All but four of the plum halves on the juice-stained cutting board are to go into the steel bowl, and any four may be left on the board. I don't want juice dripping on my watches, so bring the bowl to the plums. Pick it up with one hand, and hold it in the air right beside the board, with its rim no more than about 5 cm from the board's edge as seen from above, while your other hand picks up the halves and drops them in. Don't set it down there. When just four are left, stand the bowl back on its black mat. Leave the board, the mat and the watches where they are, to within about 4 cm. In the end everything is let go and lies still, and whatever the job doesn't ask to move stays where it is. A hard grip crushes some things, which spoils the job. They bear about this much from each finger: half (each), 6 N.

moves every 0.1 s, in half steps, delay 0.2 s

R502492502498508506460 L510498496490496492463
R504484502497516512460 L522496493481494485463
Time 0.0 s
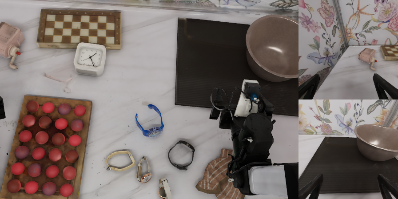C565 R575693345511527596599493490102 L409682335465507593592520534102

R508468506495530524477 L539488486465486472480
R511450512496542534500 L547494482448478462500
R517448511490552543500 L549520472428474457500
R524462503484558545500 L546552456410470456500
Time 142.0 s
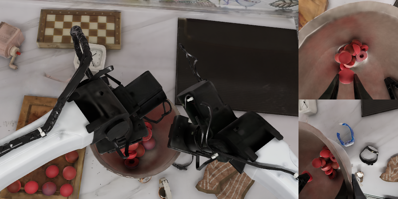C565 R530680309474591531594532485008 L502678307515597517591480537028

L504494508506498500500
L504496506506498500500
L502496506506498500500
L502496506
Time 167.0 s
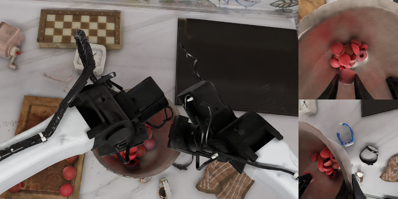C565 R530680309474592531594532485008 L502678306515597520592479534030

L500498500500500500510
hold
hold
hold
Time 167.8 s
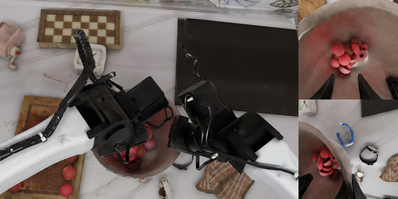C565 R530680309474592531594532485008 L502677306514597519592480534045

L370442414482494509500
L355462403482492505500
L366520414482488503500
L395566433482488501500
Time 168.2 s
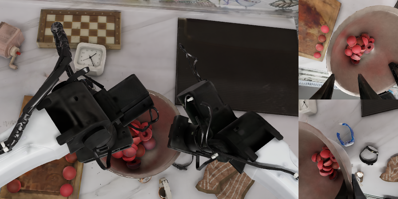C565 R530680309474592531594532485008 L490667298511598516592484535045

L434618455480488503500
L467646476480488501500
L498640496488490495500
L517622511496492490500
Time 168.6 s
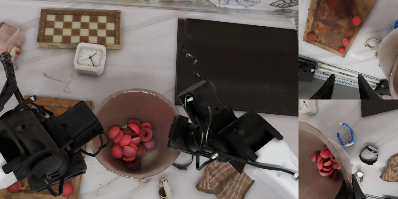C565 R530680309474592531594532485008 L470679286503600506591495542045

L514586507498496492500
L500562494494496498500
L496532492494496498500
L498516494494498498500
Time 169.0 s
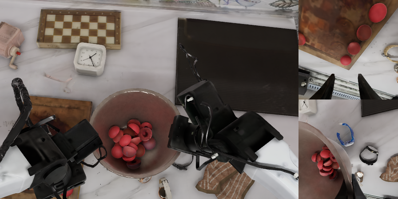C565 R530680309474592531594532485008 L468699285500600502589499545045

L502508496494498498500
L500506496494498498500
L498504494494498498500
L498504494494498498500
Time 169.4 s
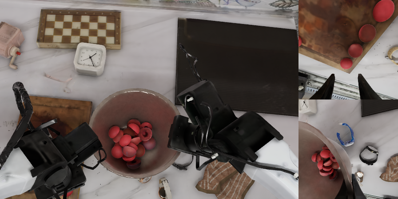C565 R530680309474592531594532485008 L468701285500600501589499545045

L498504494
L498504494
L498502494
L498502496
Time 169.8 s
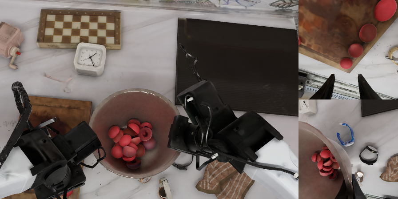C565 R530680309474592531594532485008 L468701284501600500589499546045

hold
hold
L506524508504500498500
L515546515508500494500
L511554512506500496500
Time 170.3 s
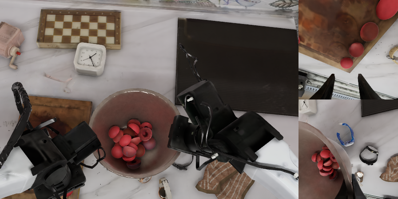C565 R530680309474592531594532485008 L468702284501600499589499546045

L508546510504500498500
L508524508
L504512506502500498500
L502504502502500500481
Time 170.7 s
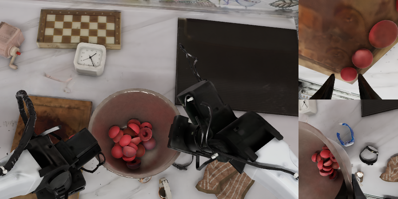C565 R530680309474592531594532484008 L467710283500600498589501546045

L500502500500500502481
L498502500500500502489
hold
hold
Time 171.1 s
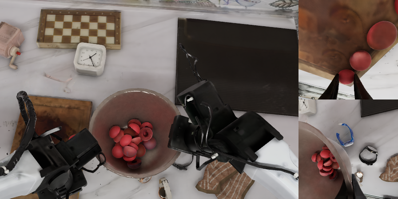C565 R530680309475592531594531484008 L468710284501600499589499546028

hold
L490482490496500506500
L479462483492500510500
L477418481492502510500
L479378485494502508500
L492336496506508500500
L496316500514512497500
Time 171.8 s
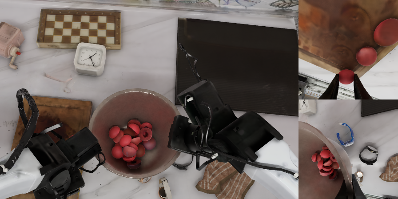C565 R530680309474592531594532485008 L466706282497600495589505546028

L515316513518516495500
L535324524522516493500
L585368556526518489500
L624412582527518487500
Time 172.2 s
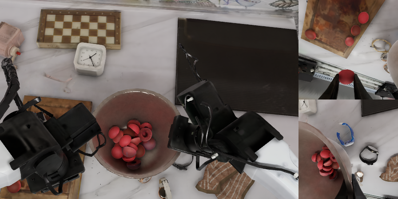C565 R530680309474592530594532485008 L471678286504600504590494543028

L649468597528518489500
L659496603529518485500
L630528584525512483500
L603546567523508479500
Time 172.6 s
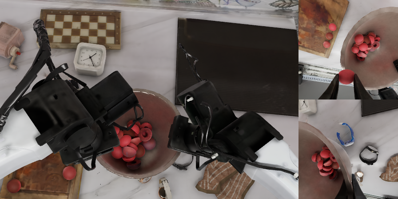C565 R530680309474592530594532485008 L490666299511598514592485535028

L550548532516504489500
L516546509508504498500
L508524502506504500500
L510504506508504498500
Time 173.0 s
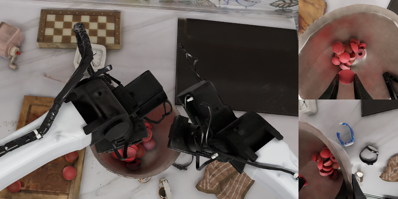C565 R530680309474592530594532485008 L501676306514597517593481532028

L514490509510504496500
L514488507508504496500
L512488507508504496500
L512488505508504496500
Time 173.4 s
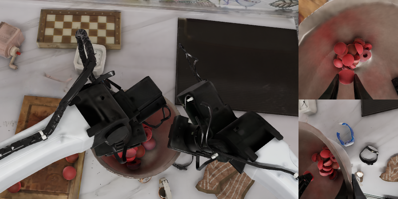C565 R530680309474592530594532485008 L501680305513598516593482532028

L512488505508504496500
L508490504506502498500
L504492504
L502492504
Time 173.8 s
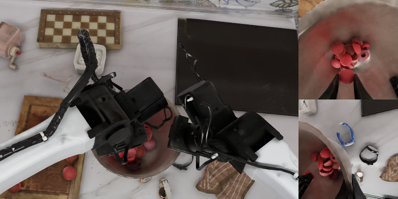C565 R530680309474592531594532485008 L502679306514597518593481530028

L502492502
L502492502
L502492502
L502494502
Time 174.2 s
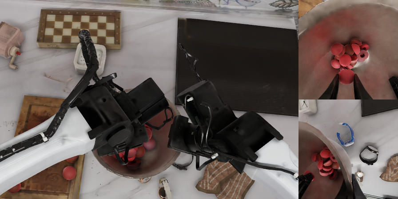C565 R530680309474592531594532485008 L502679306514597519594481530028

L500496500
hold
hold
L498498498500500498514
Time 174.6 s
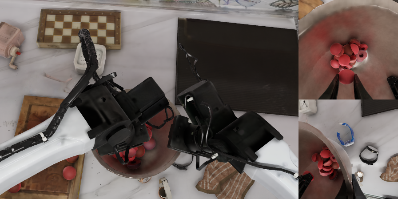C565 R530680309474592531594532485008 L502679306514597520593480530028

L498498498500500498514
L500498498500500498509
hold
hold
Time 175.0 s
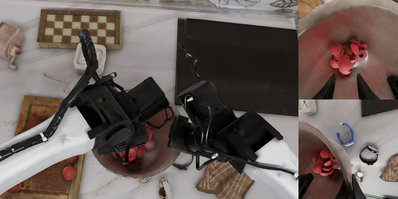C565 R530680309474592531594532485008 L503679306514597520593480530041

hold
L488480491494500506500
L475464481491500512500
L463424484490502510500
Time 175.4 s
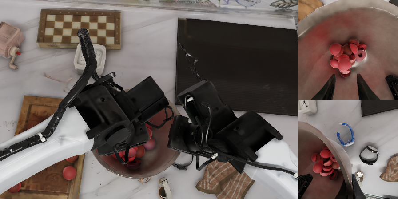C565 R530680309474592531594532485008 L503678306515597520593479529041

L451402486492504508500
L426426497496508504540
L398456513500508500540
R510500508500508500493 L366488510498508502540
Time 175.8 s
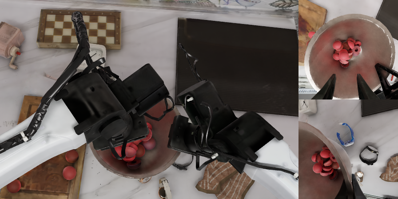C565 R530680309474592531594532485008 L501665306516596521594478528050

R523498517500518500493 L358504507496508502521
R544496534500536502493 L378512502494508502513
R564496551502550502493 L400512503494508502500
R585494566504564500493 L434512503494506500500
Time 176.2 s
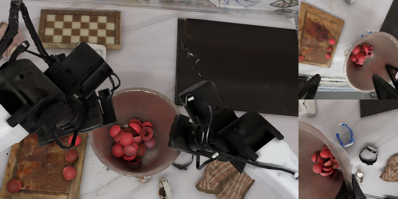C565 R531680310474592531593532483008 L481660308516596522593478528099

R596490576504572500493 L454514502494504500500
R598490580506574500493 L476514499494502500500
R598486584506576500493 L490512498
R598480586508576502493 L498510498
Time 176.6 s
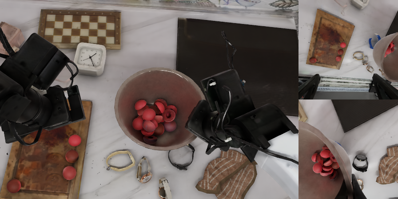C565 R545680318486592537582532453008 L466660308516596522593479529101

R598476588510576502493 L500508498
R600474587512576499493 L500508498
R602476585512576497493 L498508500
R604478583510578498493 L498508500
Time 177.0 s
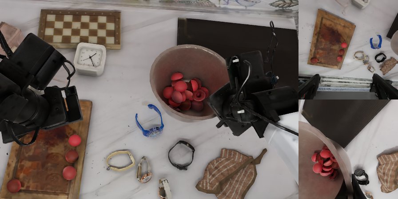C565 R559681328498592539562532428008 L466661308516596521594479528101

R610478581510580496493 L498508500
R614478577508580494493 L500506500
R615478571506582492493 L500504500
R617482567504582490493
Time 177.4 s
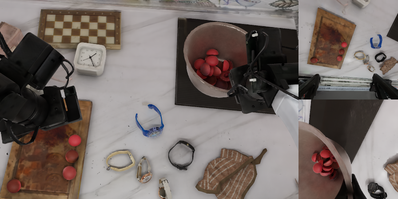C565 R574680341513592538526534410008 L466661308516597520593479528101

R619486563504582490493
R613514565505570488493
R609538567507556486493
R584560546505534484493
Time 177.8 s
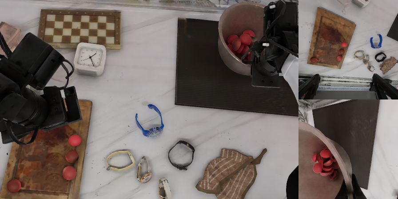C565 R587679353523591534495536407008 L466661308516597520593478528101

R560570531505516484493
R539556514503508482493
R530546503501506482493
R528534495497506484493
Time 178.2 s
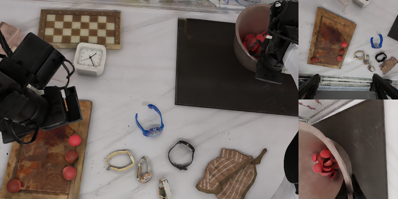C565 R598691361528592529476536410008 L466661308516597519594479528101

R528528489495506484493
R528514489495506484493
R528508491497506484493
R528506491497506484493
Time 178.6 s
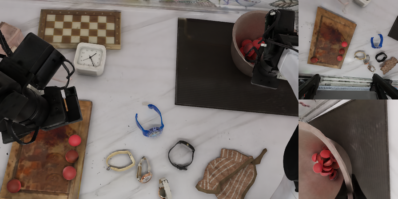C565 R598697360528592529476536410008 L466662308516597519594479528101

R528506489495506484493
R528506489495506484493
R528504489495506484493
R528504489495506484493
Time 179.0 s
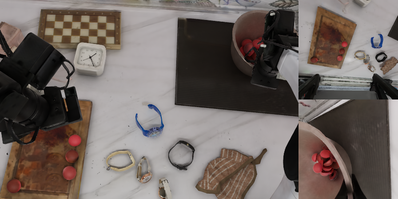C565 R598697361528591529476536410008 L466662308516597519594479528101

R526504489495504484493
R521504487495504486493
R520502489495504488493
R514502489494502492493
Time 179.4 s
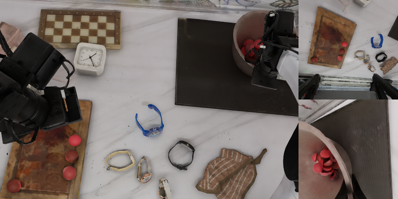C565 R599697361531590529476537410008 L466662308516597519594479528101

R510500492496502494493
R504500494
R500500496
hold
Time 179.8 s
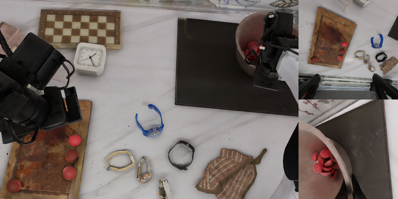C565 R601697360536589528476537410008 L466662308516597519594479528101

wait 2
R498504496496498502493
R498508494492498504493
R498510496492498504493
R498512498492500504493
R498512498494500504493
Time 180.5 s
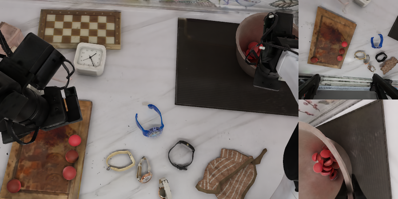C565 R601697360536589527477537410008 L466662308516597519594479528101

R498512498494500504493
R498512496494500504538
R498512496494500504538
R496516492492500504527
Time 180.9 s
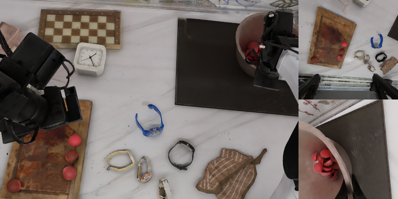C565 R601697360536589527477537410013 L466661308516597519594479528101

R485534473482496509500
R481538469480496509500
R483538469480496509500
R483534473482496509500
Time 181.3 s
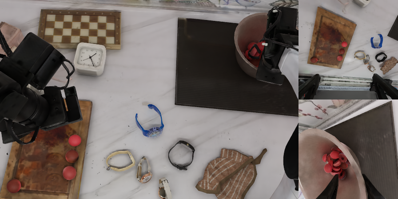C565 R603694363539587531476542413045 L466661308516597519594479528101

R476512463482498507516
R474486453482500505516
R465440446486502503508
R457398446492502502500
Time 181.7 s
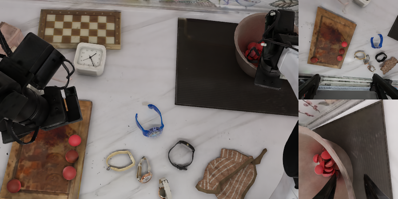C565 R602697360536590526476536410052 L466661308516597519594479528101

R456370458504500500540
R464364464512500497540
R477394473512500497524
R485424485512500497500
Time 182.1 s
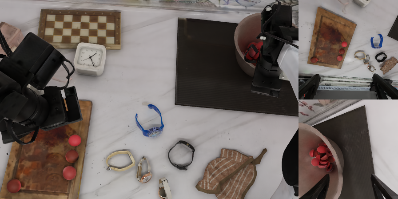C565 R596688353534592519475529408089 L466661308516597519594479528101

R494452494510500498500
R496464498508500496500
R498466500510498496500
R498464500510498496500
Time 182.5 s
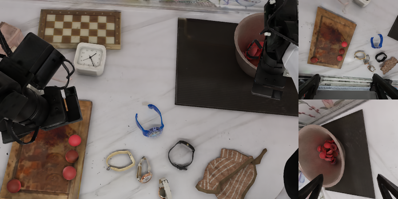C565 R594680351534592521475531408102 L466661308516597519594479528101

R498466502510498496500
R498466502510500496500
R500470502510500498500
R502478502506500498500
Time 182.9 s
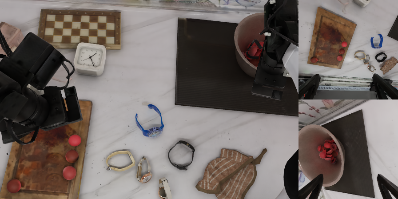C565 R593679350534591522475531408102 L466661308516597519594479528101

R502488502
R502496502
hold
hold
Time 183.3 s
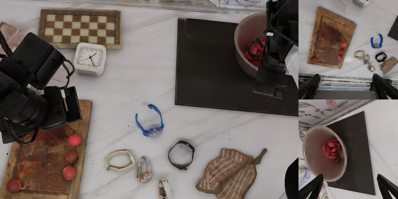C565 R593675350535590525476535409102 L466661308516597519594479528101

hold
hold
R500504502
R500504502
R500504502
R500504500
R500506500
R500506500
R500506500
R500506500
R500506500
R500506500
R500506500
R500506500
R500504500
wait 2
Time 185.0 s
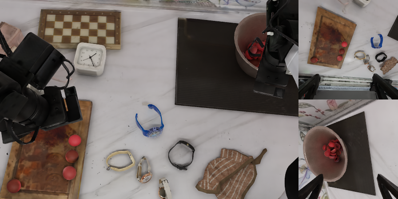C565 R593675350535590525476535409102 L466661308516597519594479528101

hold
hold
hold
hold
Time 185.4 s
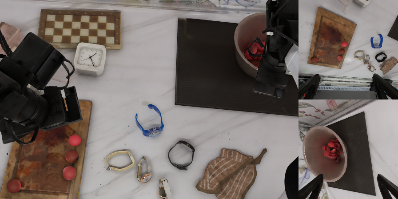C565 R593675350535590525476534409102 L466661308516597519594479528101

hold
hold
hold
hold
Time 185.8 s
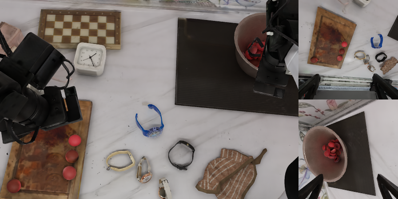C565 R593675350535590525476534409102 L466661308516597519594479528101

done
